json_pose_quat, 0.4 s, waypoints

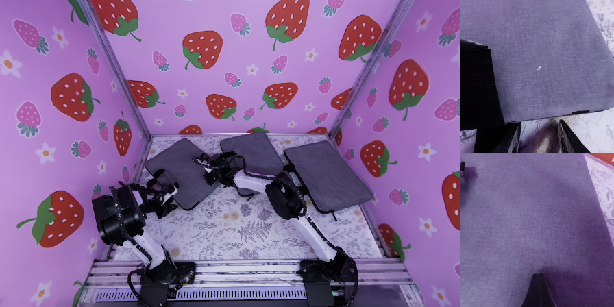R 442 189 46, 51 59 -63, 75 -66 0, 0. L 287 339 14, 42 -56 -72, -78 -62 3, 40. Camera -123 63 879, 64 0 -77, -1 -100 -1
{"right": {"position": [0.442, 0.189, 0.046], "rotation": [0.180, -0.822, -0.371, -0.393], "gripper": 0.000}, "left": {"position": [0.287, 0.339, 0.014], "rotation": [0.175, 0.836, -0.399, 0.333], "gripper": 0.040}}

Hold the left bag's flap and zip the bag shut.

{"right": {"position": [0.439, 0.185, 0.032], "rotation": [0.172, -0.828, -0.374, -0.380]}, "left": {"position": [0.288, 0.338, 0.022], "rotation": [0.170, 0.834, -0.403, 0.336], "gripper": 0.041}}
